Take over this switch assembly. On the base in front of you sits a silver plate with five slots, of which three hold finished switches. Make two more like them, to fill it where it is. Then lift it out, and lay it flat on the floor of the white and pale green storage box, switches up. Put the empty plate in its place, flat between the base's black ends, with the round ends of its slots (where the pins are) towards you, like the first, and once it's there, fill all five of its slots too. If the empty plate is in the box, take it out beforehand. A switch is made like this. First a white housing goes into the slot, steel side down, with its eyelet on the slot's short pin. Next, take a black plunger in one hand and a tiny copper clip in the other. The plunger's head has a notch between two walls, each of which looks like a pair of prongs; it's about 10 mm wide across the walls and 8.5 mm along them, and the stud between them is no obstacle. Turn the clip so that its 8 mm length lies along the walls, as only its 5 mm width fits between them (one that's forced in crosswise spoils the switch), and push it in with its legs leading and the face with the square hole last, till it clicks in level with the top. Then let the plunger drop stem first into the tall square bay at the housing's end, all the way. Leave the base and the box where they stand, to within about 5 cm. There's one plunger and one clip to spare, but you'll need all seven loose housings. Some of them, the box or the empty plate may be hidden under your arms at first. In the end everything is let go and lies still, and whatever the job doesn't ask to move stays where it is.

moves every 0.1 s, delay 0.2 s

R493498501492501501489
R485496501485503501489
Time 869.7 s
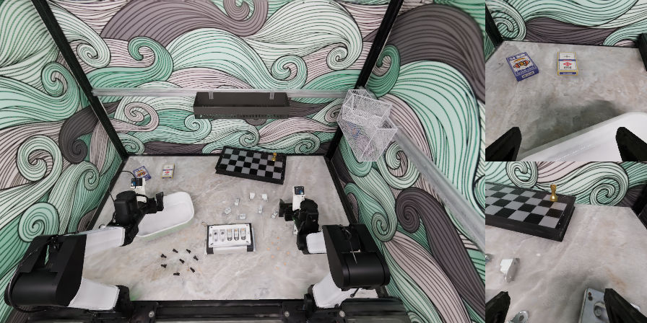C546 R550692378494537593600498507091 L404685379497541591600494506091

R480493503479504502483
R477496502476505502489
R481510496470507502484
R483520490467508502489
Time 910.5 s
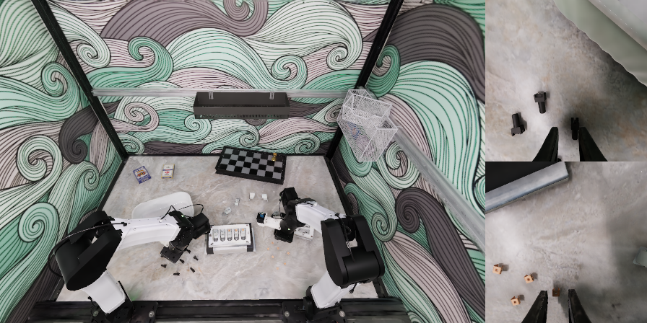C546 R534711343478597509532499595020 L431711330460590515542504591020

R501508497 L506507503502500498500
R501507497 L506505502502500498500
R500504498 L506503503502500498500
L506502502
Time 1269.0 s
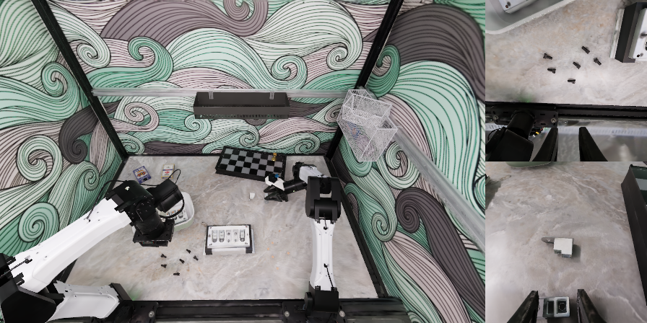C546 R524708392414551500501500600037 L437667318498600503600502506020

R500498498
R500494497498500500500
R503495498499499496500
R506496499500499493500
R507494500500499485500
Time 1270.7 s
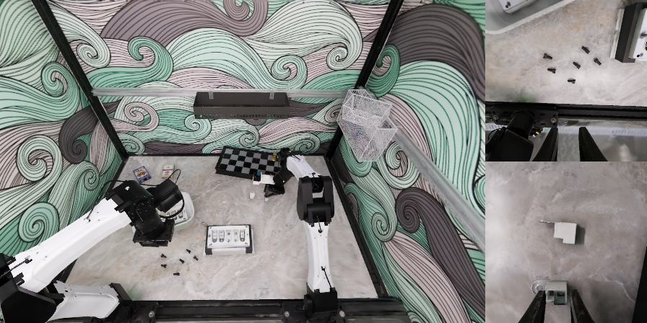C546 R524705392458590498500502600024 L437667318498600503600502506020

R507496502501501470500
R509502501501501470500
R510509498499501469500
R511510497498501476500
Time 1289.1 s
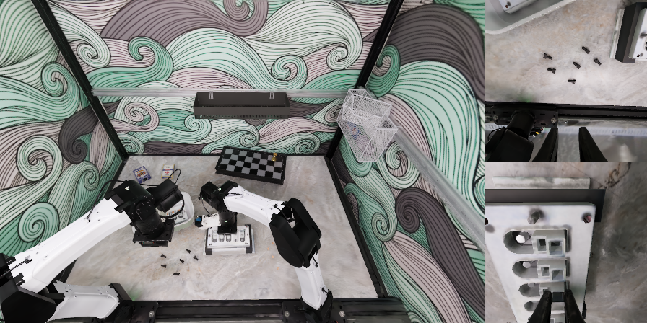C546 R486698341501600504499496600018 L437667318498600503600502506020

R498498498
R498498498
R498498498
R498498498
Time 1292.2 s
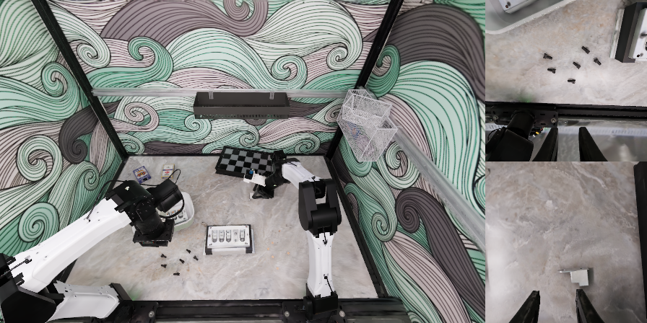C546 R511699387437577508516503599035 L437667318498600503600502506020

R496494513506498515500
R495492510506497512500
R494492507505497510500
R494496505504497508500
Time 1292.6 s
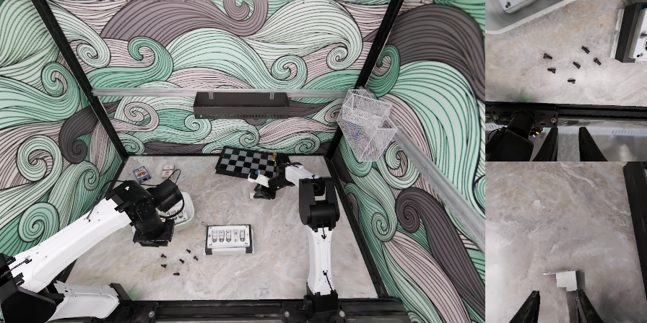C546 R512704391430571509516503599035 L437667318498600503600502506020

R496499504503498507500
R497498504503498507500
R498498503503498507500
R498500502503498507500
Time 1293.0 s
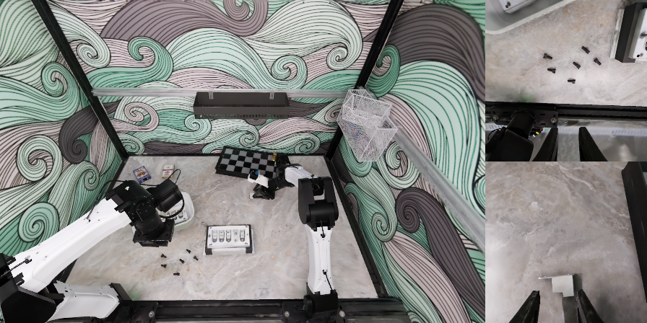C546 R511706392428569510515502599035 L437667318498600503600502506020

R498498501502498507500
R498496500502498507500
R497495498501498506500
R497494498501498506500
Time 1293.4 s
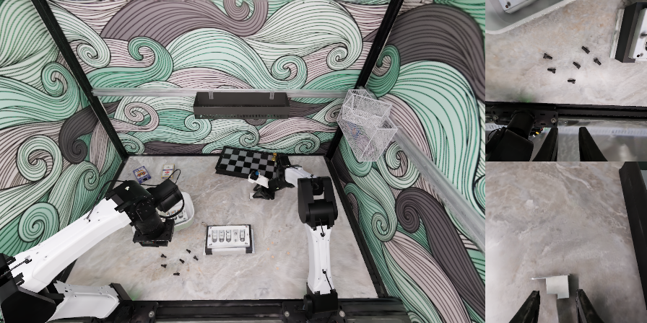C546 R511707393427568511515501599035 L437667318498600503600502506020

R497494498501498506500
R497494498501498506500
R498495498501498505500
R499497498500499503500
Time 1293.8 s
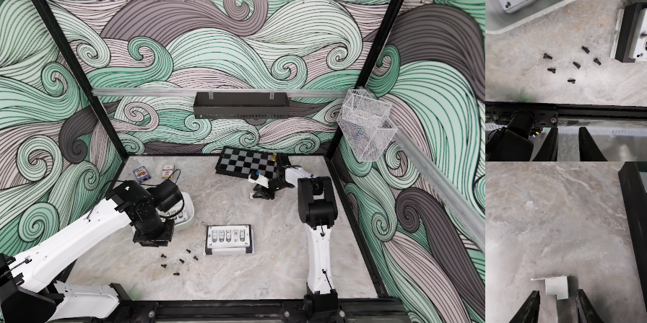C546 R511707393426566511515501599035 L437667318498600503600502506020

R499498498
hold
hold
hold
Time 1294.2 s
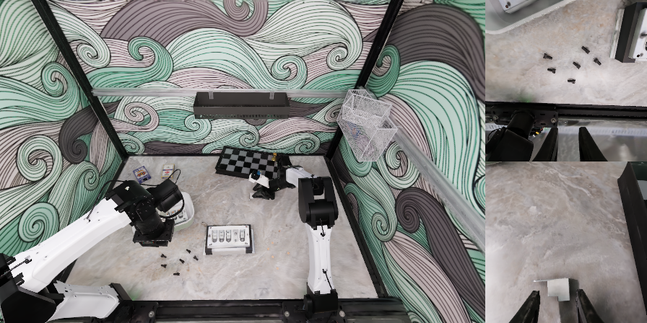C546 R511706393424564510514501599035 L437667318498600503600502506020

hold
R499503501501499500500
R497507501
R497506501
R496509500501498500500
R495510500
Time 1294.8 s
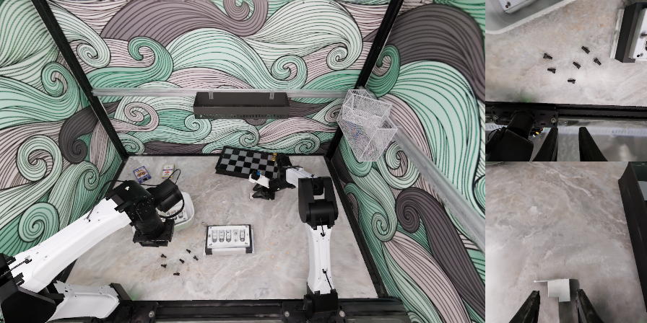C546 R510707393424564510513500599035 L437667318498600503600502506020

R495510500
R495511500501498500500
R495510500
R495510499502498500500
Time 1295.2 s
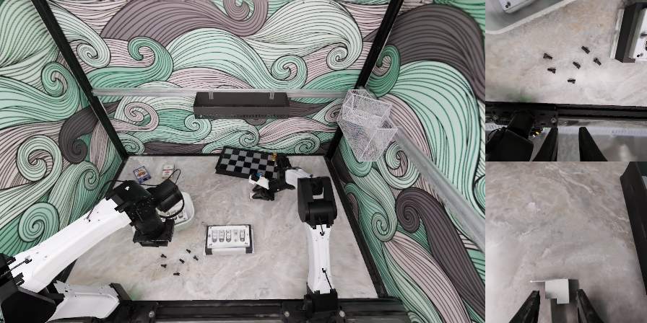C546 R510709393424564510513500599035 L437667318498600503600502506020

R495508499
R495505499
R495503500
R495503499
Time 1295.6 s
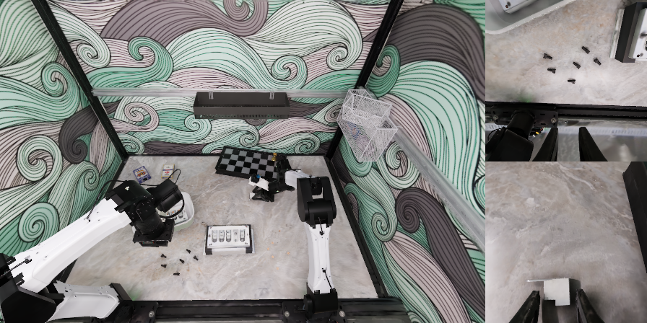C546 R510711393423563510512498599035 L437667318498600503600502506020

R495503499
R495503498
R495503498
R496501499
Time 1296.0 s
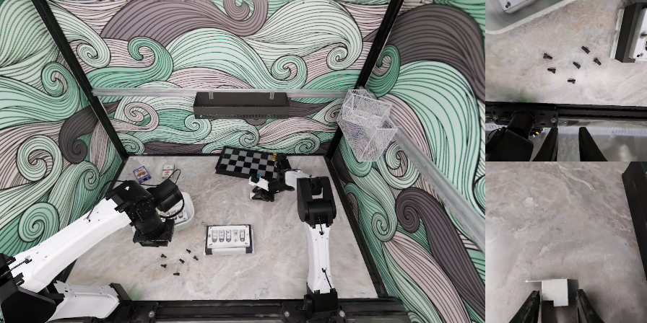C546 R510711393423563510512498599035 L437667318498600503600502506020

R498501499
hold
hold
hold
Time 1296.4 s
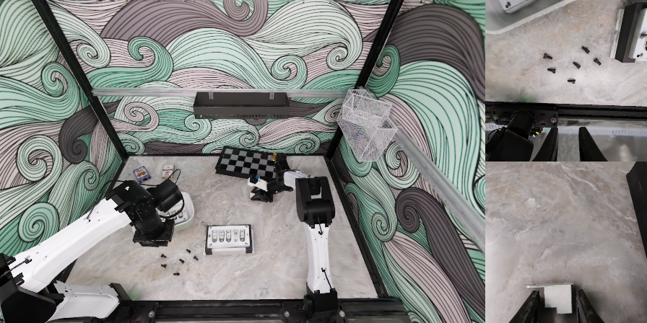C546 R509712393423563510511498599035 L437667318498600503600502506020

R500500500500500500465
R500500500500500500465
R500500500500500500476
R500500500500500500476
R500500500500500500476
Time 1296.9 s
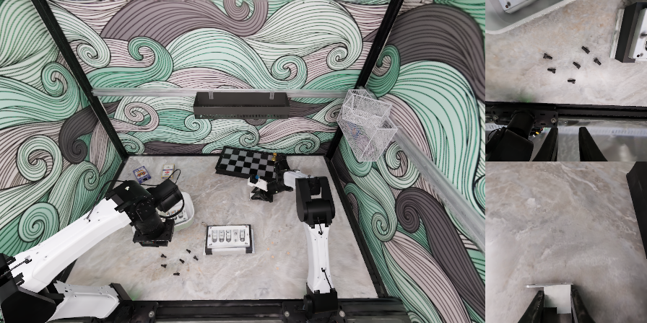C546 R509712393423563510511498599024 L437667318498600503600502506020

R504501495496501496490
R508503489492502492490
R509499490495498485490
R509496491498494478490
R509493492500491472490
R509491493503489470490
R510489494504488470490
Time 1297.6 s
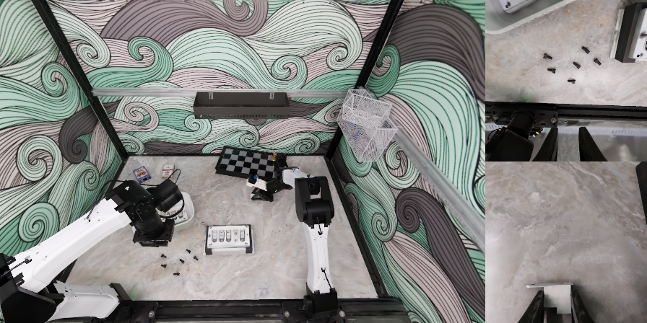C546 R509711391431573505506499600024 L437667318498600503600502506020

R512490493504489470490
R513488494505489470490
R513488494505489469490
R508486497506489472490
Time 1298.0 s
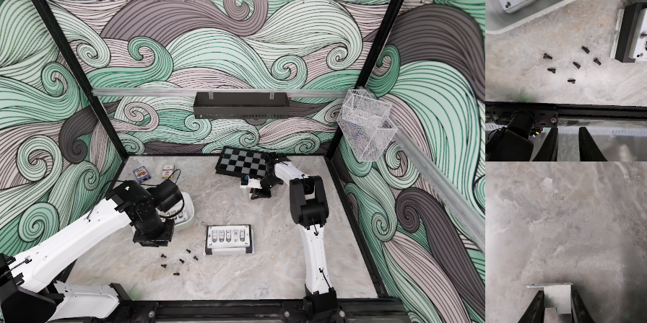C546 R509709390451587502492494599024 L437667318498600503600502506020

R504485499507489475490
R503490497506489475490
R504496494505489474490
R508502494504490472490
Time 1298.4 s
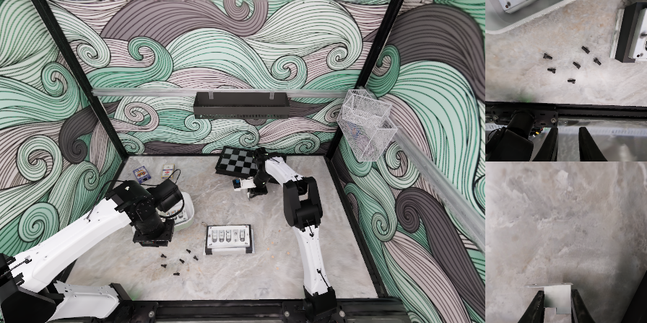C546 R506705389470595504477489597024 L437667318498600503600502506020

R512506495504490471490
R516504499504494477490
R517503501505494477490
R517502503505493476490
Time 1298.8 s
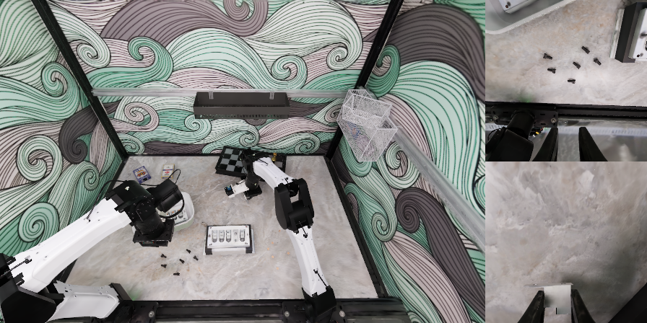C546 R505707387490599505464492593025 L437667318498600503600502506020

R515500504505494479490
R512501503505493478490
R514501502505492476490
R514498504505494479490
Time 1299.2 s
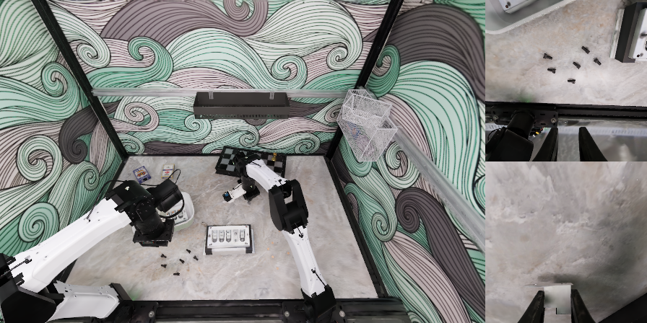C546 R506710387507599509455495589025 L437667318498600503600502506020

R513496503504496484490
R514493503503499489490
R514493503502500492490
R512493503502500493490
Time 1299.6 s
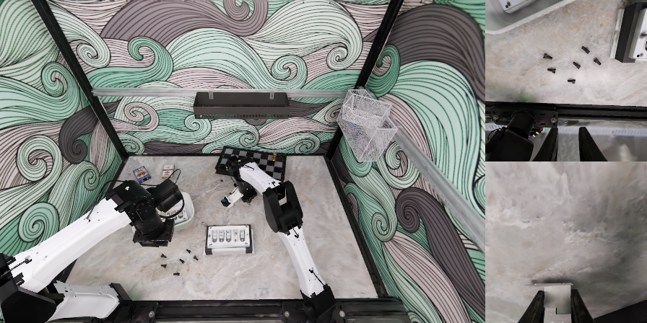C546 R507711387516598512451497587025 L437667318498600503600502506020

R511494503502500494490
R509494503501500495490
R506495503501500497490
R503497502
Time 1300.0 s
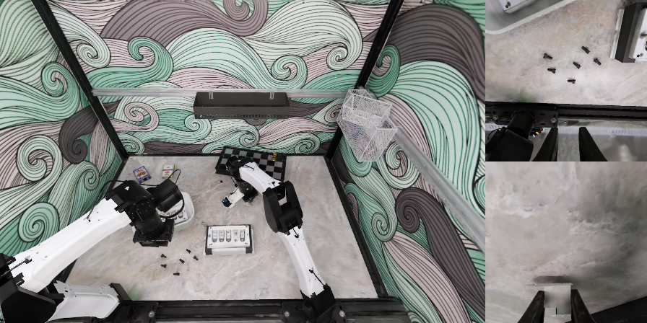C546 R509710387521597514451498587025 L437667318498600503600502506020

R502500499
hold
hold
hold
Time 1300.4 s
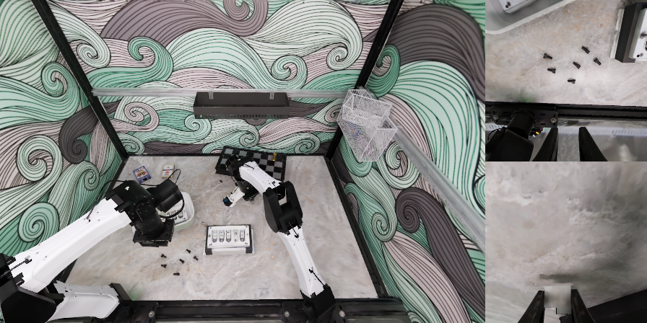C546 R509709388522597514450499587024 L437667318498600503600502506020

hold
hold
hold
hold
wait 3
